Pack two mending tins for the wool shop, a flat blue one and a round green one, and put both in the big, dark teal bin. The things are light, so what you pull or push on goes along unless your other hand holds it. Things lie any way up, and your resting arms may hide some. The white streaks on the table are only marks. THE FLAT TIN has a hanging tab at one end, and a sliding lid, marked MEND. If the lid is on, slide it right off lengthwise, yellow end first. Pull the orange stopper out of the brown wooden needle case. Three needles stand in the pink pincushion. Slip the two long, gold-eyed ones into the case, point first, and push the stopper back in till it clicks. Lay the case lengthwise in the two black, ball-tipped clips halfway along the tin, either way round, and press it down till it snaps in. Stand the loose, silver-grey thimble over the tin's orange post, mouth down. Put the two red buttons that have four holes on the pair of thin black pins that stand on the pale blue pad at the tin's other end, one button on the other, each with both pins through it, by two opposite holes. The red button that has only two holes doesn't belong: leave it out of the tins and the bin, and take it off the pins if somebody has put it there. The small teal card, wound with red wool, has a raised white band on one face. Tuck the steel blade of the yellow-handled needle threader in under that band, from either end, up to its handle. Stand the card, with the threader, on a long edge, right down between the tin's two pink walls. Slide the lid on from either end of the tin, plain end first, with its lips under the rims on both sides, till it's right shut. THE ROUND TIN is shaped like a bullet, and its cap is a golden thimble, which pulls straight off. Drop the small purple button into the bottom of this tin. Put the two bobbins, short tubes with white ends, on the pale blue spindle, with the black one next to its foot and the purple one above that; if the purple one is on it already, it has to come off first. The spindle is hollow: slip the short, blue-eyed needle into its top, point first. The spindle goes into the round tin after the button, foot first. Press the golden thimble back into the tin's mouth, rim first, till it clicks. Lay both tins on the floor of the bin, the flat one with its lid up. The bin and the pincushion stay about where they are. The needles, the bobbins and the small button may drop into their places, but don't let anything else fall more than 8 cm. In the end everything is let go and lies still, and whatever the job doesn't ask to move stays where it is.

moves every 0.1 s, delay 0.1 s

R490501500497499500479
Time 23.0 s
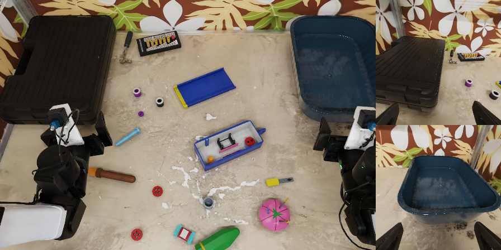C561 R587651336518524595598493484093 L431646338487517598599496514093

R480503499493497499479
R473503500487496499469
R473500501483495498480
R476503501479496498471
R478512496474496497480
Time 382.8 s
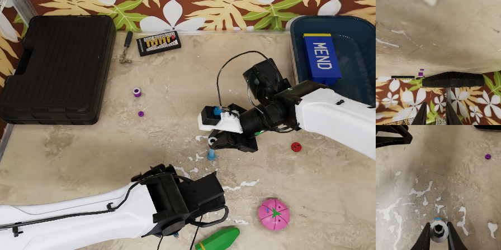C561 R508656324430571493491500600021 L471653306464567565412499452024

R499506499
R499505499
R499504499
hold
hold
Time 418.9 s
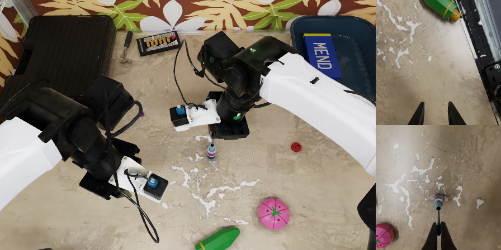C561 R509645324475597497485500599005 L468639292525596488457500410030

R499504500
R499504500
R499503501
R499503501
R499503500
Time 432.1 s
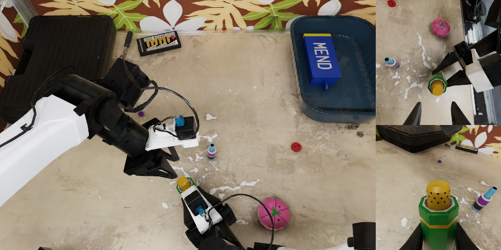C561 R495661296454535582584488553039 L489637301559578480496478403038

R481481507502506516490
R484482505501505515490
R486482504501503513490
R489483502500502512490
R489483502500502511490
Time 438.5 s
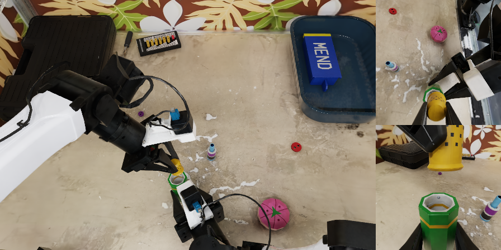C561 R490657298454526585588499548039 L489635302563575478496476403023

L497505503
L499504502
L500503501
L500502500
hold
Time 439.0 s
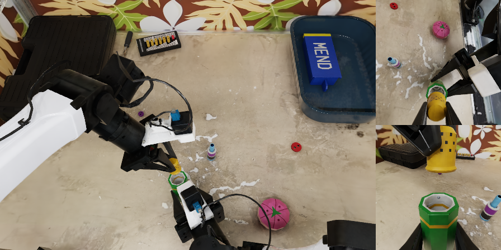C561 R490657298454526585588499548039 L488636302561576479496476403023

hold
hold
L495490502
L490480505501500500490
L477479510503500502490
L467485510504501503490
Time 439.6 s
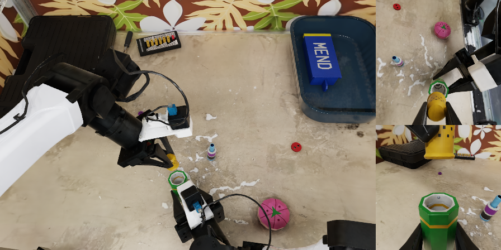C561 R490657298454526585588500548039 L484630306562577483498480402023

L461495507503501505490
L462510505504503505490
L465520505505504505490
L470525504505504505490
L477536501504504505490
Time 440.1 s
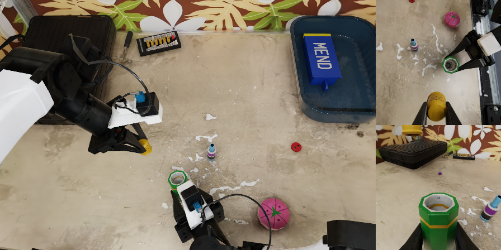C561 R490657298454526585588500548039 L470633311558581488500485401023

L485543502506504505490
L490545503507503505490
L494546506509502504490
L496545508510501504490
L498543508510501504490
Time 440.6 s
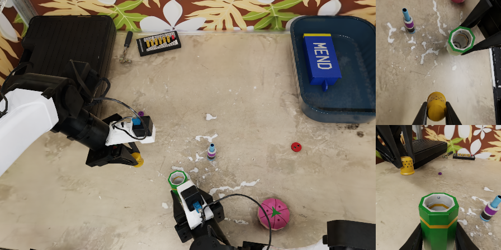C561 R490657298454526585588500548039 L466650310553584489498488401023

L499540509510501503490
L499535510510501503490
L500532508508501502490
L500526506507501502490
L502522505505501501490
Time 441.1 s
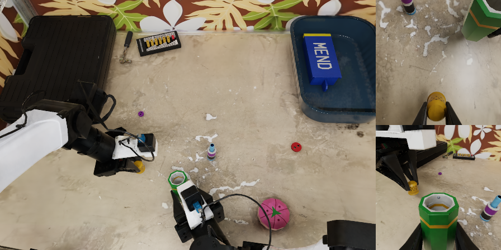C561 R490657298454526585588500548039 L465663312550586496498497400023

L502518503504501501490
L503517501
L502514499
L502513498
L502513497
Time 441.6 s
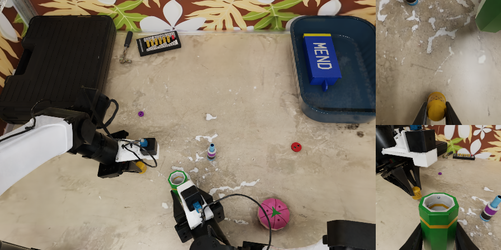C561 R490657298454526585588500548039 L465667313550587499498500400023

L502514496
L502514495
L502510495
L502507495
L502506495
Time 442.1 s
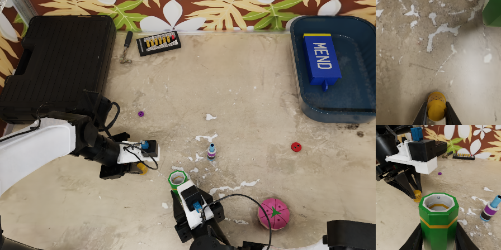C561 R490657298454526585588500548039 L465670314550587499498500400023

L502505495
L502505494
L502504495
L501503497500500500514
L501501499500500500510
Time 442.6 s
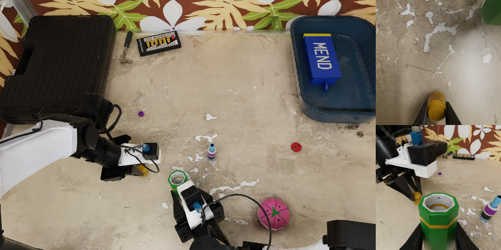C561 R490657298454526585588500548039 L465671312550587498497500400025

L500500500500499500506
hold
hold
hold
hold
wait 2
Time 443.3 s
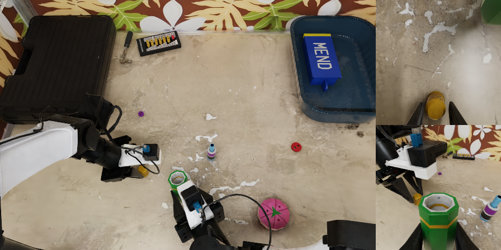C561 R490657298454526585588500548039 L465671312550587498497500400032

hold
hold
L496490500
L492481500
L489474509500498501500
L488469520501496503500
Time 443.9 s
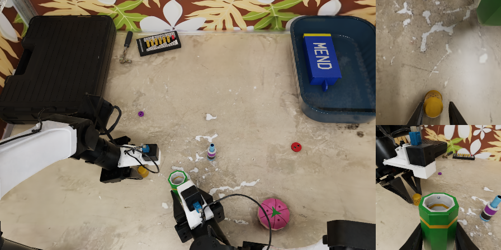C561 R490657298454526585588500548039 L464669312549587497499498400032

L490475533500492507500
L492485537497488510500
L493496530495488509500
L492502530493485511500
L493502532493484512500
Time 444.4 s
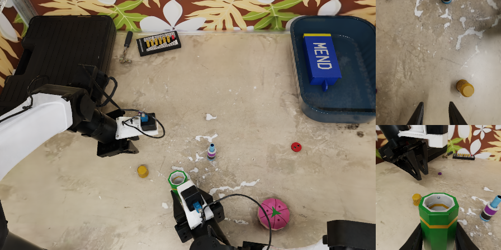C561 R490657298454526585588500548039 L462662326541591504511500401032

L495500532495486511500
L494500536496484511500
L492501536495483512500
L493502532495485511500
L493502530495485511500
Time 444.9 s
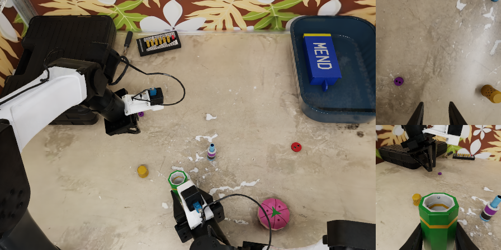C561 R490657298454526585588500548039 L461661342528596508529500404032

L493502523495487510500
L494503523495488509500
L494503519496489508500
L495503513496491507500
L496505509497494506500
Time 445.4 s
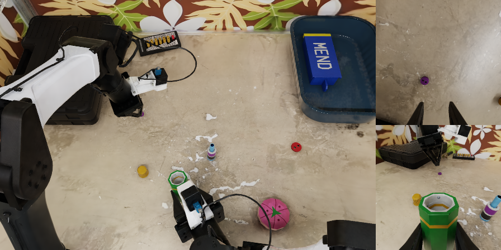C561 R490657298454526585588500548039 L460661352518598508542500409032

L497507508497496504500
L497508508498497504500
L497509509498497503500
L498508509498497503500
L499507510499497503500
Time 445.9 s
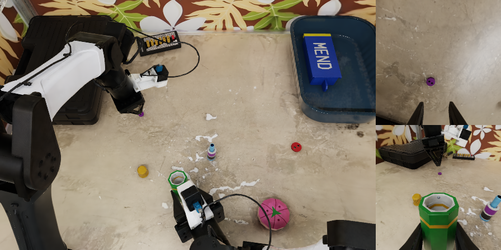C561 R490657298454526585588500548039 L460663354514599507546500411032

L499506508499498502500
L499505505
L499503503
L499503503
L499503503
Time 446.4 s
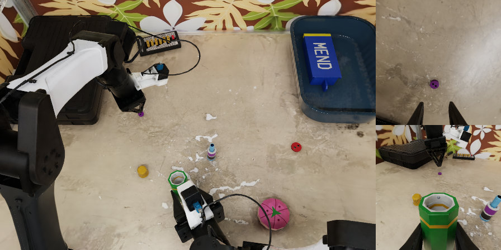C561 R490657298454526585588500548039 L459664356513599507548500412032

L499503502
L499502501
hold
hold
hold
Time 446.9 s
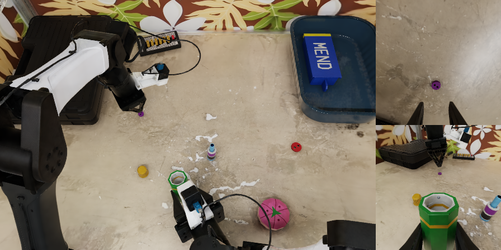C561 R490657298454526585588500548039 L459665356512599507548500412032

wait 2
L501509501
L502516501
L502518501
L502520500
L502519499
L502517499500501500500
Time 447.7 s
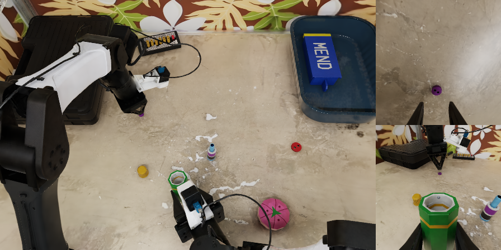C561 R490657298454526585588500548039 L459670357512599506548500412032

L501514499
L501513499
L501513498
L501515498
L501515497
